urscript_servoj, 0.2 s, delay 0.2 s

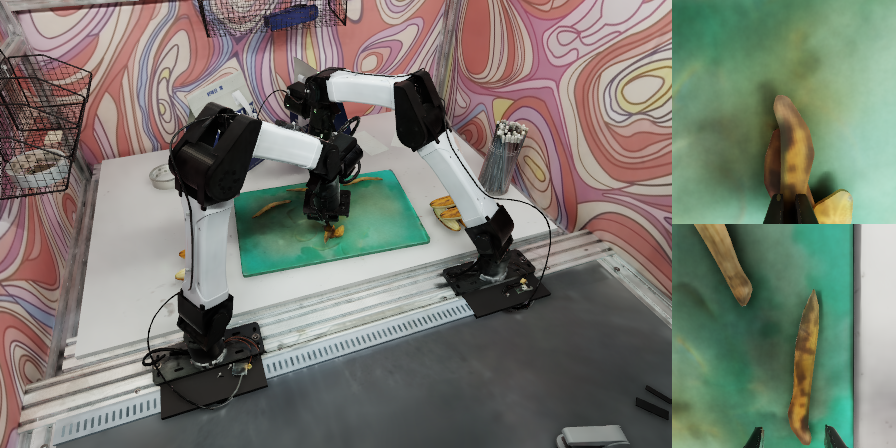R joints 33 136 126 -75 -7 -46, 396 -24 71, 1 15 -99, 98 -18 -2, 34. L joints -57 106 71 -40 -10 -31, 236 -10 42, 28 -13 -95, -41 -91 0, 8. Camera -475 210 709, 70 -23 -67, -32 -95 -1
servoj([0.5770, 2.3800, 2.2047, -1.3034, -0.1230, -0.8063]) # right
rq_move(162) # right
servoj([-0.9991, 1.8555, 1.2432, -0.6910, -0.1711, -0.5448]) # left
rq_move(232) # left

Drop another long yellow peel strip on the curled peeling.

servoj([0.5840, 2.4175, 2.0763, -1.1038, -0.1240, -0.7868]) # right
rq_move(163) # right
rq_move(242) # left
